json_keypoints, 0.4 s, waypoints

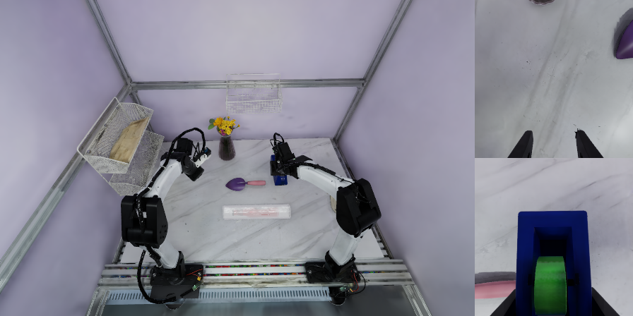R 431 -145 124, 60 -1 -80, 4 -100 3, 58. L 400 251 148, 44 -12 -89, -65 -73 -22, 40. Camera -146 61 888, 65 0 -76, -2 -100 -1
{"right": {"points": [359.4, -144.3, 219.7, 429.8, -106.0, 122.2, 432.6, -184.2, 124.8]}, "left": {"points": [347.6, 265.6, 254.3, 380.9, 229.2, 140.9, 419.8, 272.6, 154.2]}}

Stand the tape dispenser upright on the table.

{"right": {"points": [354.6, -96.7, 257.6, 434.2, -46.3, 176.3, 446.1, -110.9, 174.5]}, "left": {"points": [351.5, 289.1, 294.9, 408.1, 249.5, 192.4, 436.4, 300.2, 205.7]}}
